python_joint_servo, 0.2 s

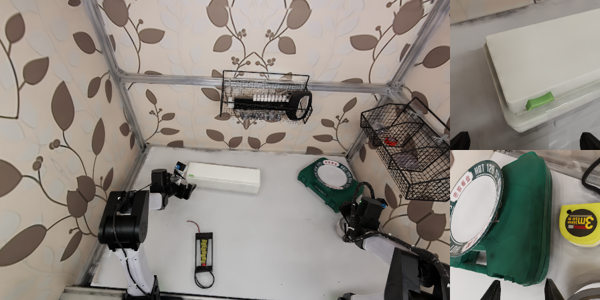R joints -17 82 32 15 1 44, 367 -415 88, 78 -24 -58, -60 -57 -56, 35. L joints 5 108 50 19 26 18, 465 272 62, 75 -38 -55, -45 -89 1, 91. Camera -107 63 872, 70 4 -72, 6 -100 1
right.servo_j([-0.294, 1.428, 0.557, 0.258, 0.019, 0.766])
right.gripper.move(0.035)
left.servo_j([0.085, 1.881, 0.878, 0.339, 0.453, 0.309])
left.gripper.move(0.091)

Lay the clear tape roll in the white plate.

right.servo_j([-0.224, 1.334, 0.545, 0.046, 0.122, 0.479])
right.gripper.move(0.036)
left.gripper.move(0.092)
